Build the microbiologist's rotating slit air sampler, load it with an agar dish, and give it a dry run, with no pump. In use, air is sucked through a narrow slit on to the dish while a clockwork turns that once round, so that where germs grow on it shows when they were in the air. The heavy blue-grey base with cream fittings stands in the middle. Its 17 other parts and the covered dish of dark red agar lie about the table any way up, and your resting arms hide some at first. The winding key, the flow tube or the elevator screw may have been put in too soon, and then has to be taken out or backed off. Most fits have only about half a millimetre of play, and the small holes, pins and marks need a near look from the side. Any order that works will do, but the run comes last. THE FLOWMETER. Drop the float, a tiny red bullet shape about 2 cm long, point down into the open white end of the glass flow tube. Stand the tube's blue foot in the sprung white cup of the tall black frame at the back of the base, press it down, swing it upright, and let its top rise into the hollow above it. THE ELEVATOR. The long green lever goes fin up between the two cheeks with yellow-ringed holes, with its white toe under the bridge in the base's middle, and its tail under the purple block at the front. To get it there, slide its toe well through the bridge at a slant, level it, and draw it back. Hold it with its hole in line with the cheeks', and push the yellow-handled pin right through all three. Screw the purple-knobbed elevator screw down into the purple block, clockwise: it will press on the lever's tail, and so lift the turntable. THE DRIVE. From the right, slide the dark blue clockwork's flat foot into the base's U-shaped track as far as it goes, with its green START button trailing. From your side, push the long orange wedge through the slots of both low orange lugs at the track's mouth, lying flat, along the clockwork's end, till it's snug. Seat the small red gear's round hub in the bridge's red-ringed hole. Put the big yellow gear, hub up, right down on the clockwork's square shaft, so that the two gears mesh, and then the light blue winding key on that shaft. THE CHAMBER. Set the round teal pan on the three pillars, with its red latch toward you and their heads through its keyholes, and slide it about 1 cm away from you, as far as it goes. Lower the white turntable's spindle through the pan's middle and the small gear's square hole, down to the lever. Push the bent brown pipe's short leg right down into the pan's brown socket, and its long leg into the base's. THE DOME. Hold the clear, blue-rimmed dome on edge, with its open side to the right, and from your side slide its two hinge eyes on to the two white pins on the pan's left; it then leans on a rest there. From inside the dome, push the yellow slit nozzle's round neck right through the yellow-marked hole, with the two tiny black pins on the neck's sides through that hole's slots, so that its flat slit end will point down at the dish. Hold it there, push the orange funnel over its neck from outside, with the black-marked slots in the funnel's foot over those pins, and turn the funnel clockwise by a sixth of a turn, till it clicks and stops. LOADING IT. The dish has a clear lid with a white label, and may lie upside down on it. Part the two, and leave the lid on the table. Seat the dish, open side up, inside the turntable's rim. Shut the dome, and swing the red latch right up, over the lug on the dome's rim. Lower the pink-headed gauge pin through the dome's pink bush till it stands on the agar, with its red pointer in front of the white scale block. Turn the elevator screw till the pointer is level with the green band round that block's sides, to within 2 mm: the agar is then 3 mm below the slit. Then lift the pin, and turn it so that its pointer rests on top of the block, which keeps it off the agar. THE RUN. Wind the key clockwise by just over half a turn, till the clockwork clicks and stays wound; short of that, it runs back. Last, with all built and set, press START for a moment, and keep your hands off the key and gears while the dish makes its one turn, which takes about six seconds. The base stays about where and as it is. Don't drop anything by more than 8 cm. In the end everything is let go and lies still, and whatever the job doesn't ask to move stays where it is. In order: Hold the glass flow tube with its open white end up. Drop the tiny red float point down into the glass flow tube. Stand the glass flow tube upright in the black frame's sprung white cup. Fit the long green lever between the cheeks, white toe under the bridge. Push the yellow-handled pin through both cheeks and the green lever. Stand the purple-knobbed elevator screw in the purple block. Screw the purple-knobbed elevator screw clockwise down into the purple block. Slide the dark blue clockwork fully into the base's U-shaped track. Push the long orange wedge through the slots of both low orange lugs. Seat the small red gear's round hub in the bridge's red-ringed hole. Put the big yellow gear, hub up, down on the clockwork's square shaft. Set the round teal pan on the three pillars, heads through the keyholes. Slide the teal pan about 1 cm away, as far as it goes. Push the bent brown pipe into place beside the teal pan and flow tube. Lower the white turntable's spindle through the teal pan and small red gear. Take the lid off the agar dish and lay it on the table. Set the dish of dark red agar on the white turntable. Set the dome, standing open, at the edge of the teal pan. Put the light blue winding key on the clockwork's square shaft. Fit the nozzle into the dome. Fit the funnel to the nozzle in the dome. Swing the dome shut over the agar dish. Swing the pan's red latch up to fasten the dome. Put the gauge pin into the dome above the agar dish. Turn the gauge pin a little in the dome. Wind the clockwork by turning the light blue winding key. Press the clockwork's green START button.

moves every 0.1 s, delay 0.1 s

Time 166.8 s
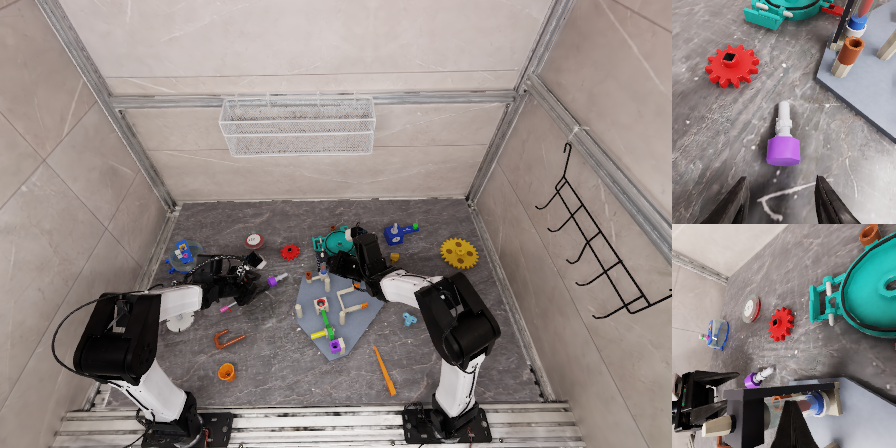C550 R494701377433551554567573515000 L445715366561565546561500420045

L509509506
L508508506
L508505510
L506500514504499500500
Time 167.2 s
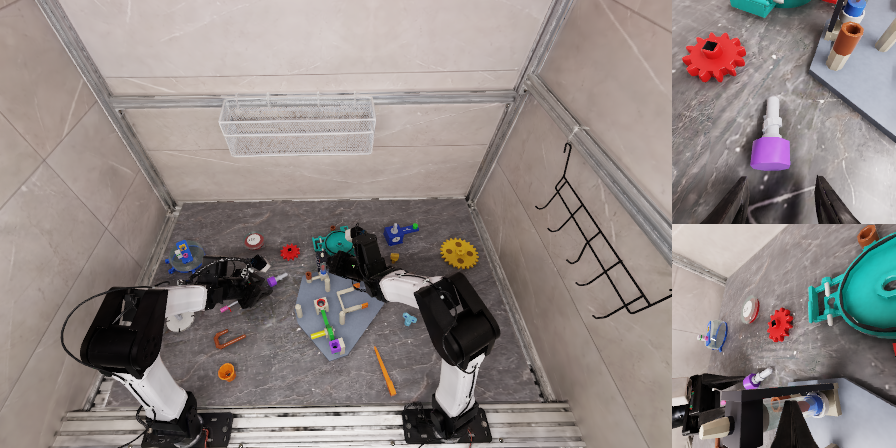C550 R494701378433551555567573514000 L447719365562566542559497419045

L507500516504498500500
L506500516504498501500
L504497518505498501500
L504496519505497501500
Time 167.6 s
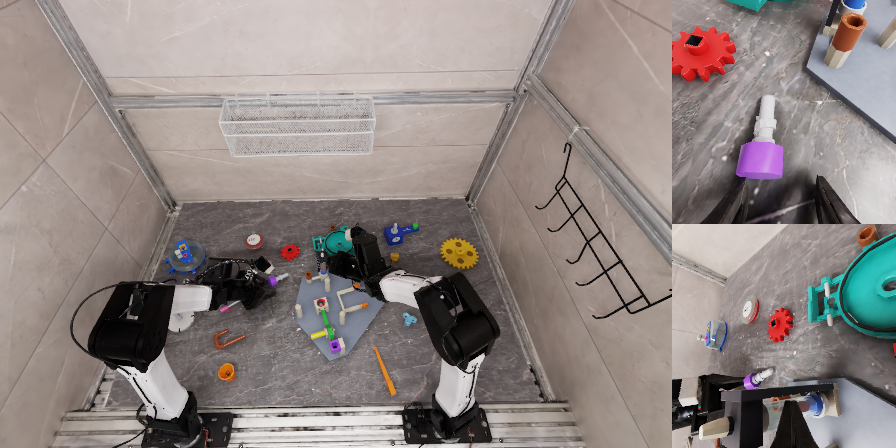C550 R494701378434551555567573514000 L449722365562567541558496419045

L504496519505497501500
L504498518504497501500
L502498516504497501500
L500498513503497501500
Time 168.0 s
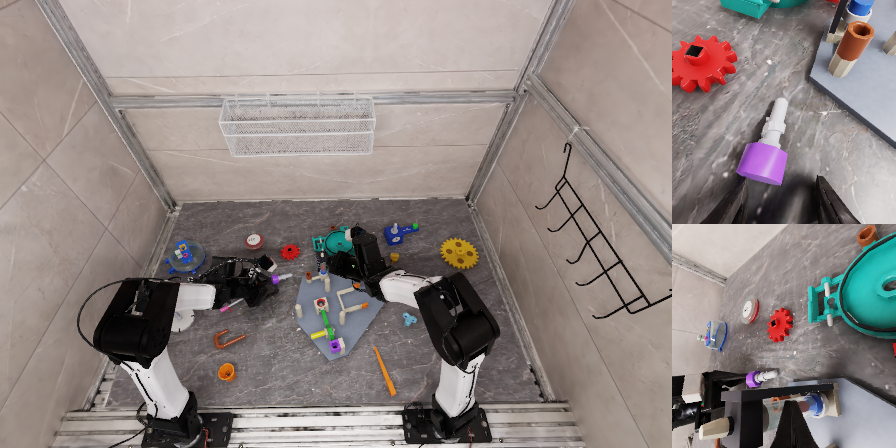C550 R494701378434551555567573514000 L451722368563565542558497418045

L498498510502497501500
L498498509502497502500
L498498509502497502500
L498498509502497502500
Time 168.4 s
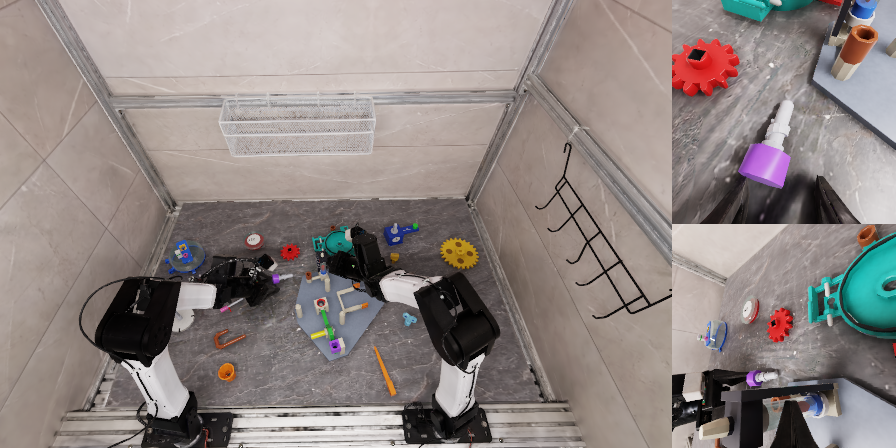C550 R494701378434551555567573514000 L451722368563565543558498419045

L498498509502498501500
L498498507
L499497504
L499497502
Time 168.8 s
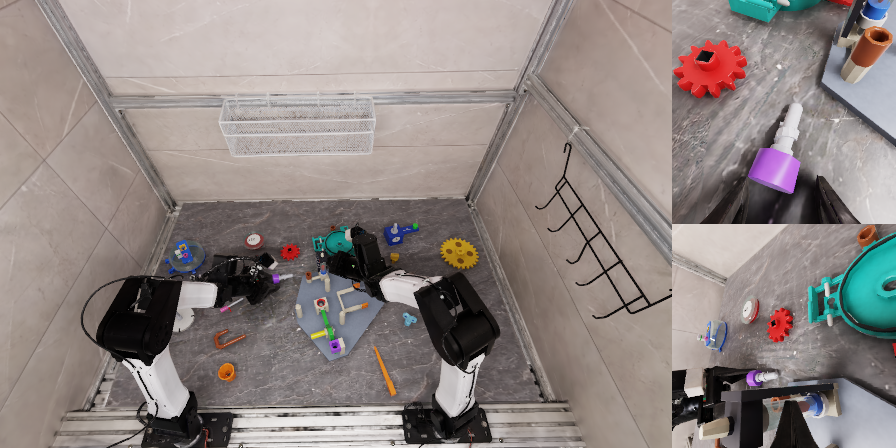C550 R494701378434551555567573514000 L451722370561566544559499420045

L500497502
L500497502
L501497501
L501498501
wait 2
L500499500500500500473
L500499500500500500473
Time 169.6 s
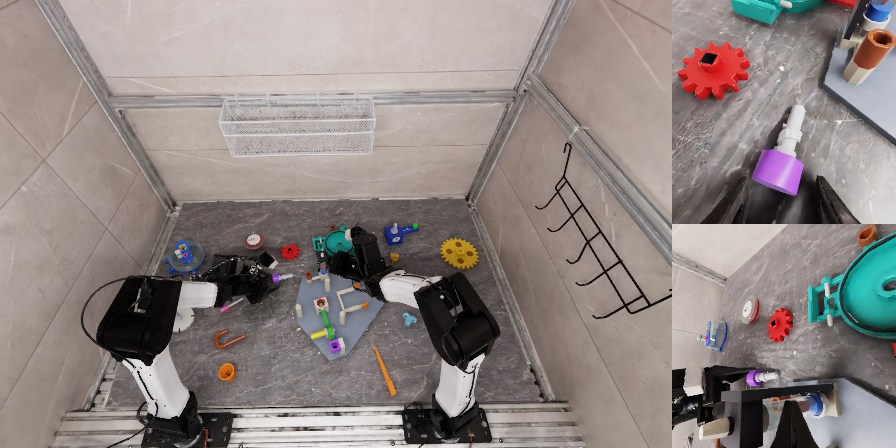C550 R494701378434551555567573514000 L451722371561565545560500420039

L500499500500500500485
L500499500500500500490
L500499500500500500490
L500499500500500500490
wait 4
R504499500 L500498497499500500490
R507497499 L500496495497500500490
R508497499 L498493492497501502490
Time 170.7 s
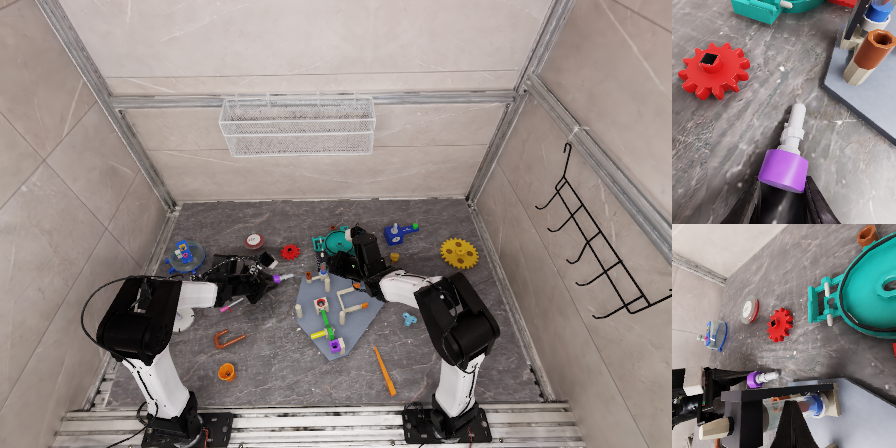C550 R494702378434551555567573514000 L451722371561565545560500420028

R508496498 L497489490497502504490
R508494498 L500483486500507508490
R508494498 L504479484502511512490
R506493498 L509476481504516515490
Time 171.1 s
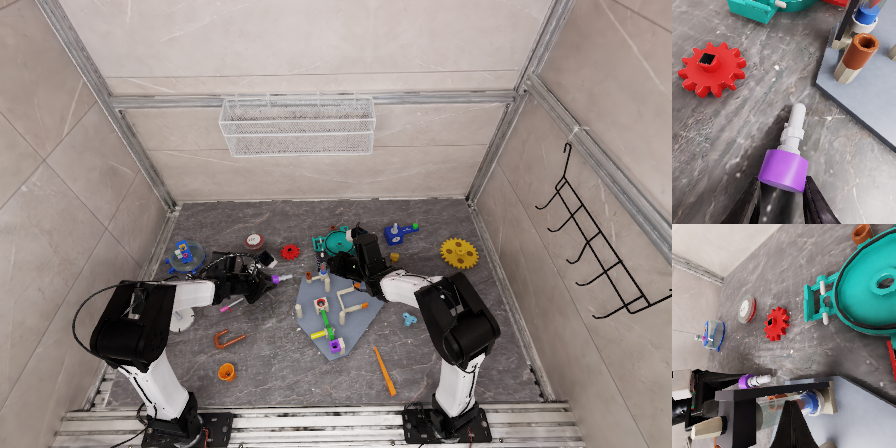C550 R495702378434552554568572513000 L451718369559569542558500419028

R505492497 L511476478505518516490
R505492497 L509479472505521520490
R506492497 L506482466504523524490
R506492497 L510478466506526525490
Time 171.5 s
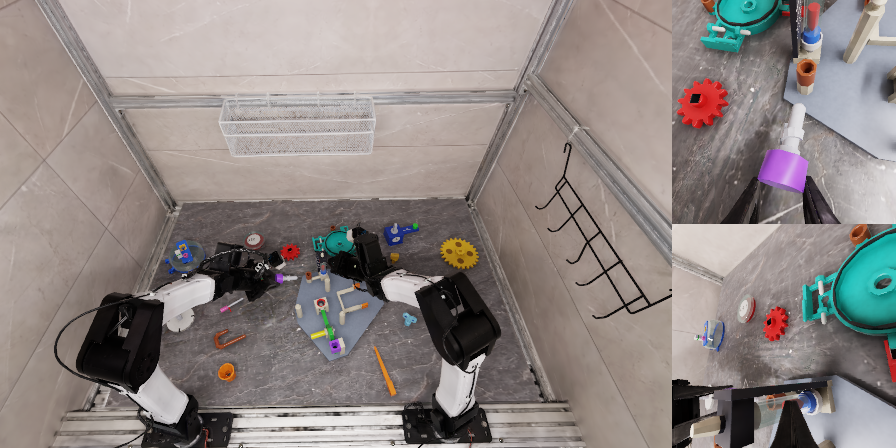C550 R496702378434552554568572513000 L456709364556574537542514410028

R504495497 L513472468508527525490
R503499496 L514472469509527525490
R503500496 L512474469509526526490
R503500496 L510478469508526527490
